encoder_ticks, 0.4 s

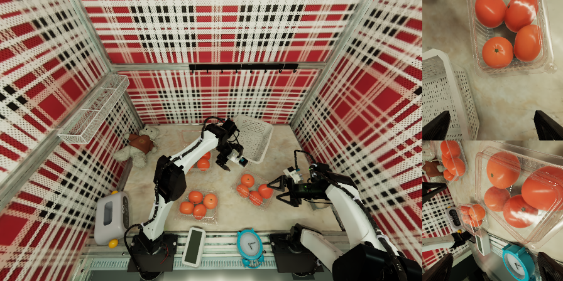R joints -19 62 44 -74 -49 2, 176 -227 161, 21 73 -66, -27 -60 -75, 94. L joints -40 128 123 -70 26 94, 329 -65 160, -11 -49 -87, -69 67 -29, 94. Camera -51 54 796, 64 0 -77, -1 -100 0
1835,2754,2548,1205,1488,2075,94,1590,3501,3447,1256,2341,3120,94

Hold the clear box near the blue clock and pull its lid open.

1771,2750,2516,1128,1489,1983,94,1565,3542,3479,1211,2364,3143,94
